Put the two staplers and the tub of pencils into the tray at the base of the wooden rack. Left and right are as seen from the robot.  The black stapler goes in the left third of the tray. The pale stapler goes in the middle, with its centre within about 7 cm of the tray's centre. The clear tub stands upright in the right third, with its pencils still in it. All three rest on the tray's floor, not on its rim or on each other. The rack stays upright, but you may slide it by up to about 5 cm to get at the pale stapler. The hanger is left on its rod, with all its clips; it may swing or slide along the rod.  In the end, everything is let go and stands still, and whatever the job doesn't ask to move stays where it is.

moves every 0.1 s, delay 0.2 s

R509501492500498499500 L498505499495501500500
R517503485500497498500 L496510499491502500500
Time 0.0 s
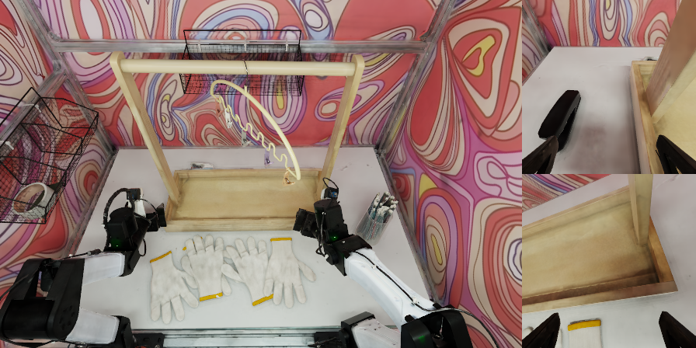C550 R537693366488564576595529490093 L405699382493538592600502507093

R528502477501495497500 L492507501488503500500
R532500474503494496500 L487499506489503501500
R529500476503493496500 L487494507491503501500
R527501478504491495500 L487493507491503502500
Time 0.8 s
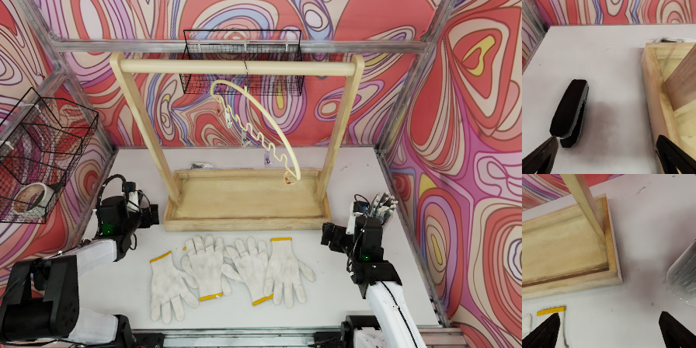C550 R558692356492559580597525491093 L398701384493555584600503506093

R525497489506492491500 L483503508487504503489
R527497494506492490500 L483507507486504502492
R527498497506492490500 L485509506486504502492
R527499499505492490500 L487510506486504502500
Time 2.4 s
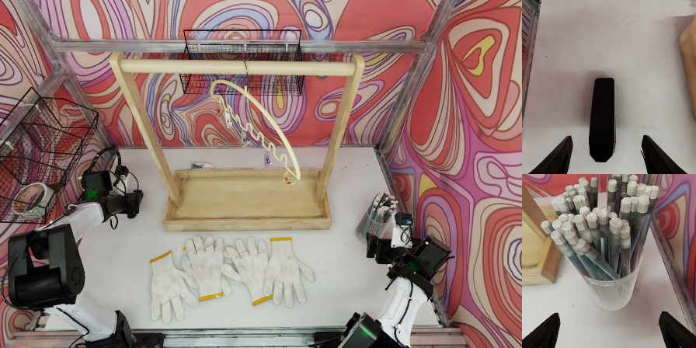C550 R589693351500552585600505497093 L385704391493577564599510499065

R502487505505497497500 L496498502
R501488504504498498500 L497499502
R501489504504498498500 L497498503
R501489504503498498500 L498498503
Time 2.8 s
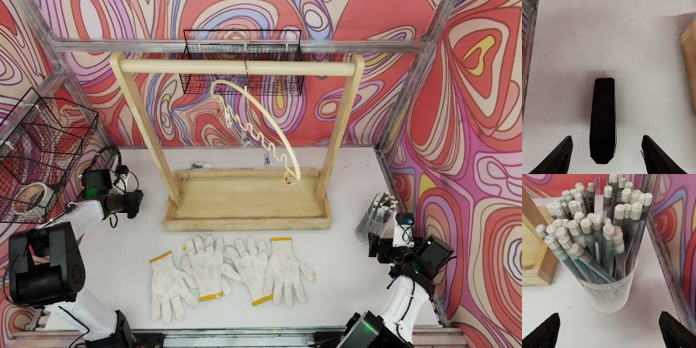C550 R590693352500551586600503498093 L385704391493578562599510499065

R501491504503498498500 L499499503
R500494503 L500500501
R500498501
hold
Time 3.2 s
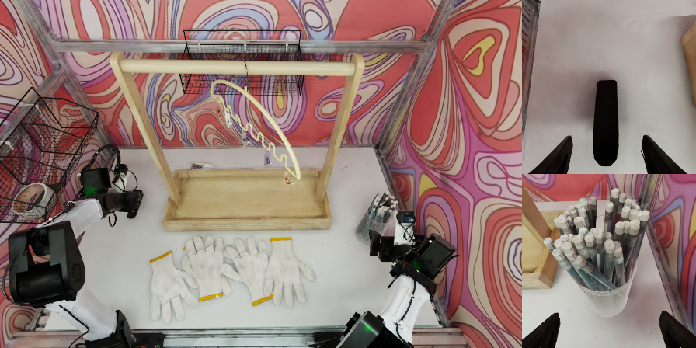C550 R590690353500549587600501500093 L384704392493578563599510498065

hold
hold
R502500510501502498500 L497505506502500501500
R504498520502503495500 L494510513504499501500
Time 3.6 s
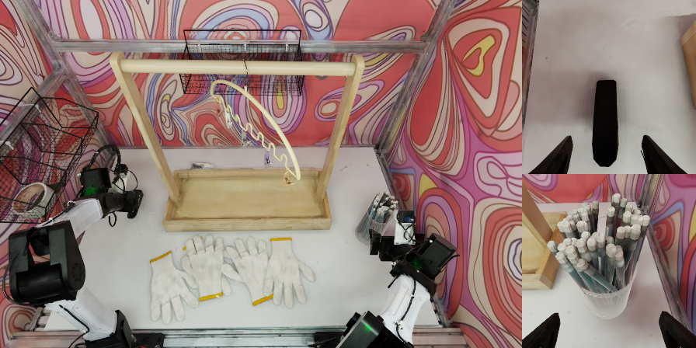C550 R590690353499548588600501500093 L384704392493578562599510498065

R503501530502503496500 L494519516504499501500
R504503534502504498500 L495524517504499501500
R505503532501505500500 L497524514503499501500
R506501529501505500500 L498522511
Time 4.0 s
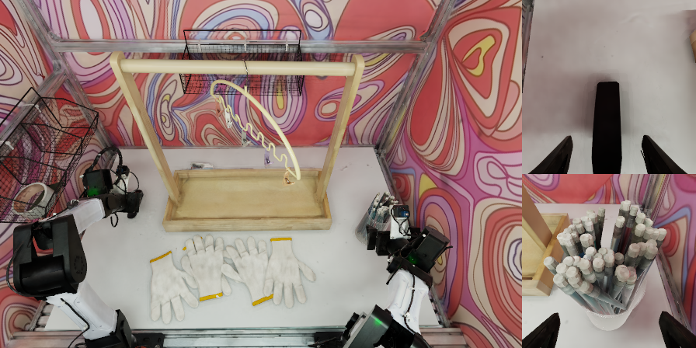C550 R589691359498548588600499503093 L383709394493578562599510498065

R505499523501504500500 L499518507502499501500
R503500518501504501500 L500516504501500500500
R502501510500503501500 L501512501
R501501505500503501500 L502508499
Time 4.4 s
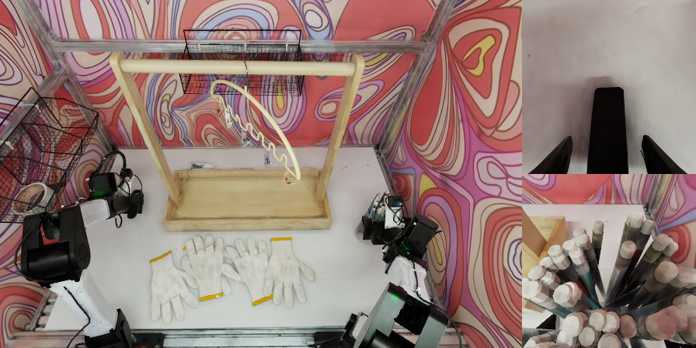C550 R589693367498549587600500503093 L382716398493578563599510498065

R502500503500503500500 L502505498
R502500502 L502504498
R502500502 L502504497
R502501501 L503505497
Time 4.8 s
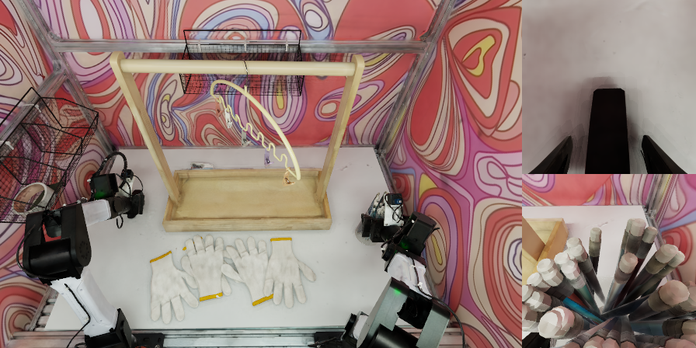C550 R589694369498548588600501502093 L382717398493578563599510498065

R502501501499503500460 L503505497500500500460
R501501501500502500460 L502504497500499500460
R501501501500502500460 L502502499500499500460
R501501500500501500460 L501501499500499500469
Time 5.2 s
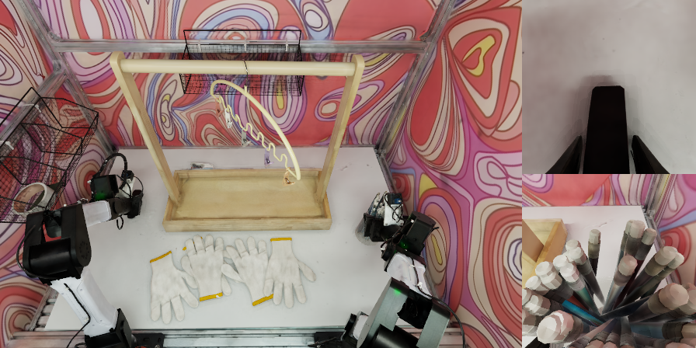C550 R589694369499548588600500501079 L382718398493578563599510498038

R501501500500501500460 L500501499500499500470
L499501499499499500470
R499498497498500502490 L501496493498499500490
R498495495496500503490 L502491488496499499490
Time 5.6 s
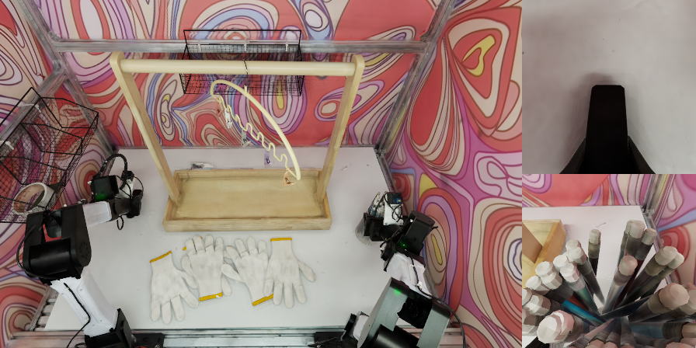C550 R589694369500548588600501500079 L382718398493577563599510498030

R498495495496500503490 L502491488496499499490
R499482497499500501490 L501479488498500499490
R500468500502499499490 L500466491501500501490
R500469501503499499490 L500467495
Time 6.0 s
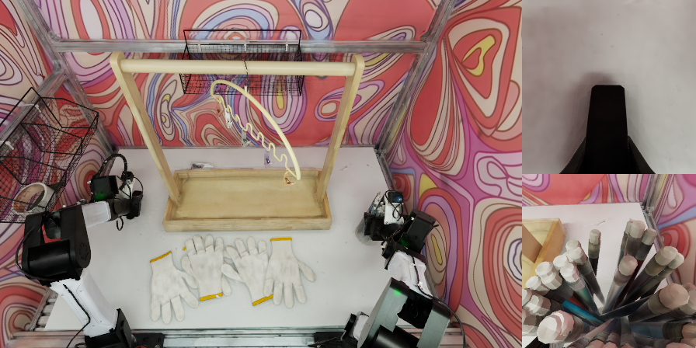C550 R589693369500551586600502499079 L383718396493579561600509498030

R500470503505499498490 L500471499504500501490
R500474504507499497490 L499481501503500501490
R500476504507498497490 L499486501
R500475505508498496490 L499486502
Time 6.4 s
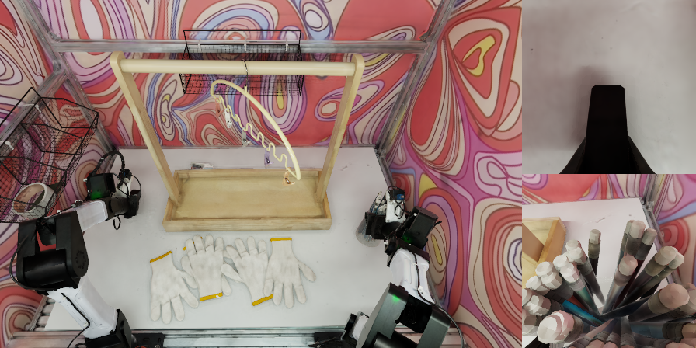C550 R589692368500554584600504498079 L384713394494579561600509498030

R500474506508498496490 L499485503503500501490
R501475506508498496490 L499485504503500501490
R501481506506498497490 L499487504503500501490
R499490504504498498490 L499491504
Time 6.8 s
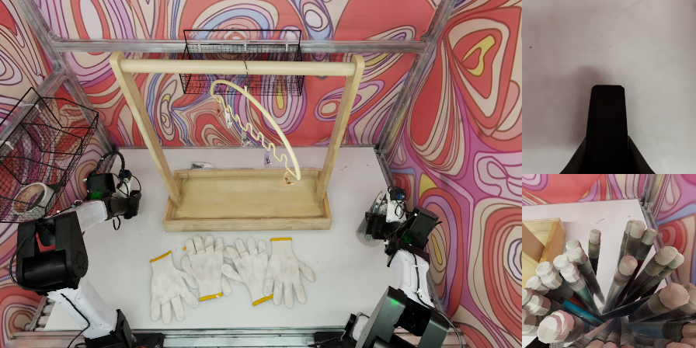C550 R589689368500553585600503498079 L384712393494579561600509498030

R499496503502498499490 L499494504
R499498502 L499496504
R499499501 L499496503
L499498502
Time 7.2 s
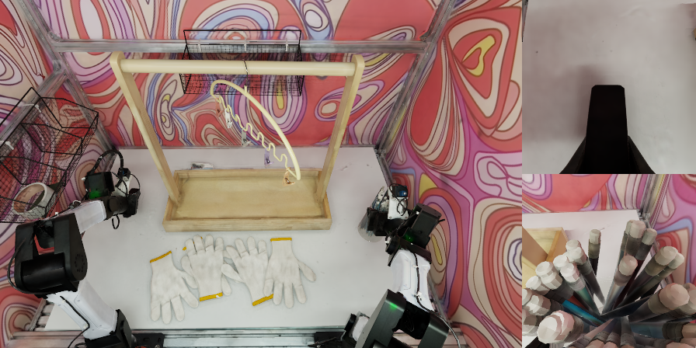C550 R589686369500550587600502499079 L384710394493578562600510499030

hold
hold
hold
hold
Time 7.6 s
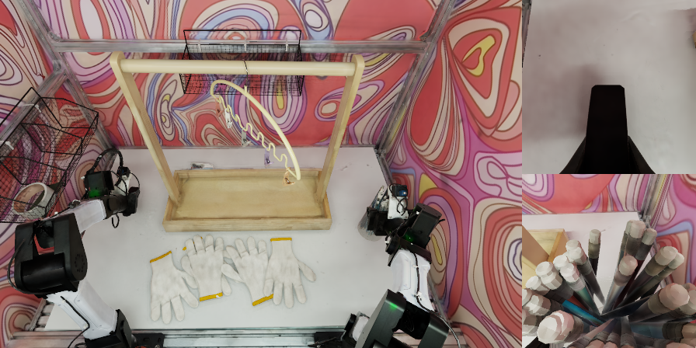C550 R589685369500549587600501499079 L383709394493578562600510499030

R490501494498498502490 L505498491499499501490
R481501487496495504490 L511495482498497501490
R471497482496493504490 L519491472498496501490
R465496479495491503490 L527493464497495501490
R465498480494491503490 L528498462495495500490
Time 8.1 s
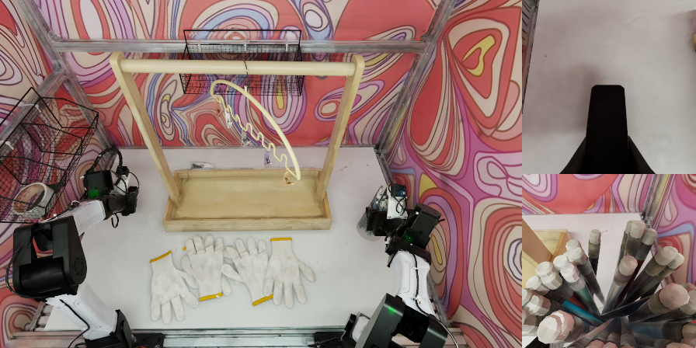C550 R587684368498549587600501501079 L384706393491577563599512500030

R465499481494492503490 L527500462494493500490
R466499483494493502490 L526501462494492500490
R465495484495493501490 L527501460494492500490
R478498488495496501490 L517506469494493500490
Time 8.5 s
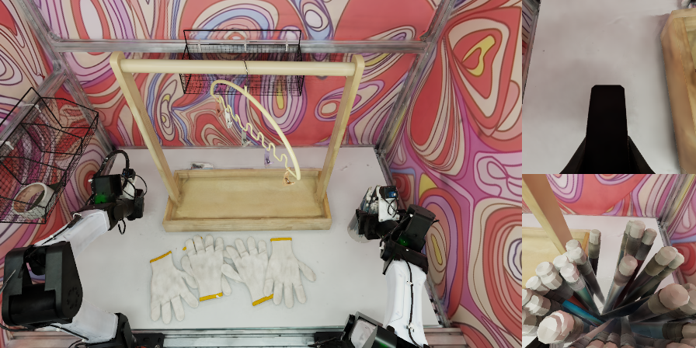C550 R576679364490548587599501512079 L394700384489576564599513502030

R481497493496498500490 L516506471495493500490
R479496498496498500490 L519506471495492501490
R472493500497497499490 L525503467495492501490
R469489506499497500490 L532499471496493501490
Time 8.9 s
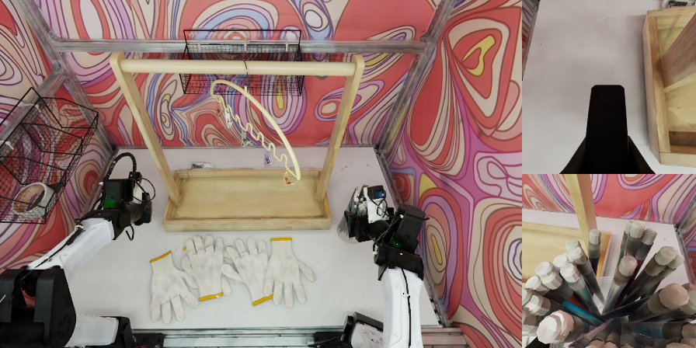C550 R567676362482548586598499521079 L402696377486576563599513506030

R472489511500499500490 L530500475497491501490
R473491516501500500490 L530501479497490502490
R486495514 L517501486498491502490
R488495518501504500490 L517496496500491501490
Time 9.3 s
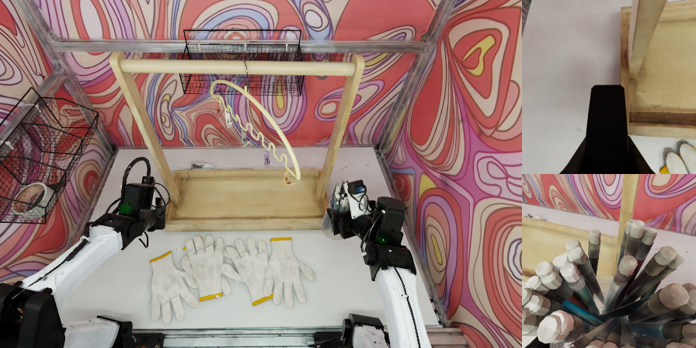C550 R553672363473547584595498532079 L416693370486577563599513506030

R487493521501503500490 L520496504500491500490
R480491526502501501490 L528497508500492500490
R483491522503501501490 L526502506499494500490
R484492523503502501490 L522506510498493501490
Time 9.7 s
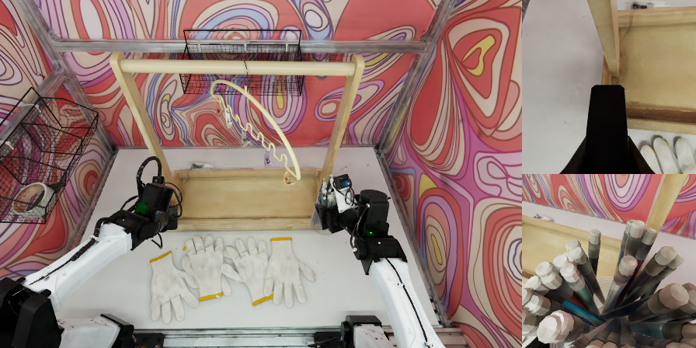C550 R545672368469548582593498536079 L425689369485576564599511510030

R483493525503502501490 L520507516498493501490
R478493530503500501490 L525507524499494500490
R484494526503501501490 L521508519499495500490
R486495526502501501490 L517511522499495500490
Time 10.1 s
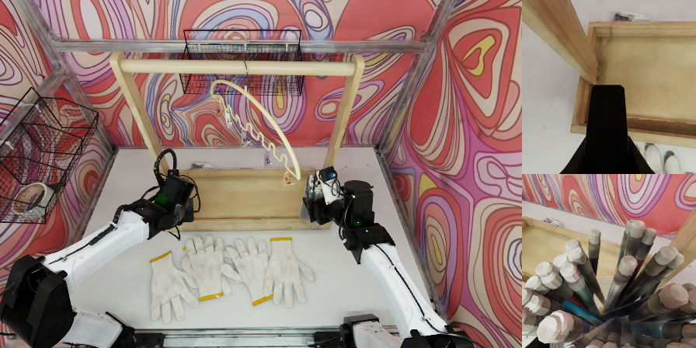C550 R537671373464548580591499541079 L436688374486576564599508512030

R486497528502501501490 L514515528499495500490
R482499532501500501490 L516518535499496500490
R485500527501500501490 L513518529499497500490
R488505527501500501490 L507522529
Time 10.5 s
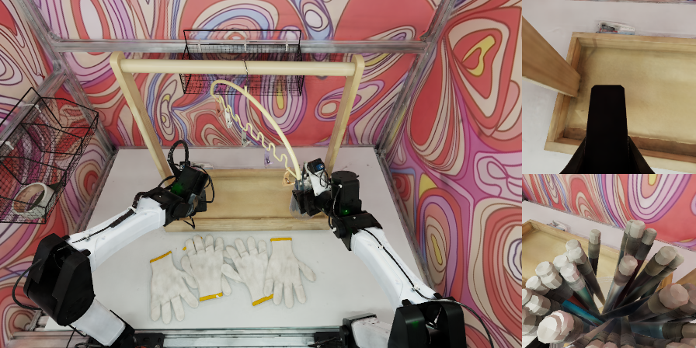C550 R530672381460547579589499546079 L444689383487576564599505515030

R491508529501500501490 L502526531499498499490
R489512534501499501490 L500532538
R491510527 L497530531
R493512519 L497532523
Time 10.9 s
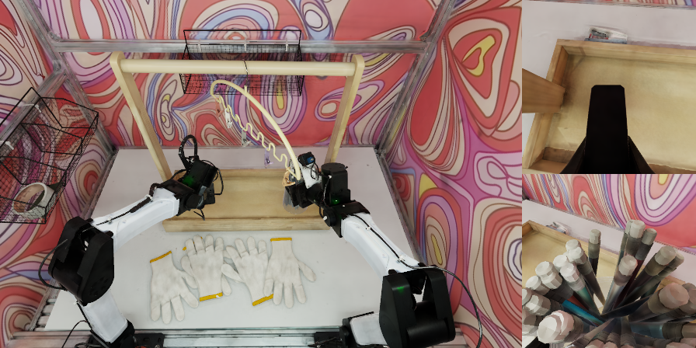C550 R525675389458549577588500548079 L447693392487576564599504516030

R496512513502500501490 L498532515
R496513512 L498533514
R497517510 L496535511
R499518507 L494535508497501502490
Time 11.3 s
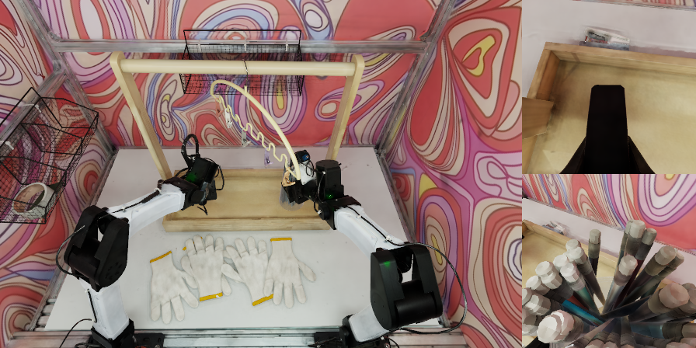C550 R523679394456548576587501549079 L447699399487576564598502517030

R500518504499501499490 L494533503496501502490
R500518501 L494533500495500502490
R501520500 L494533497495500503490
R501521499 L494534496495500503490
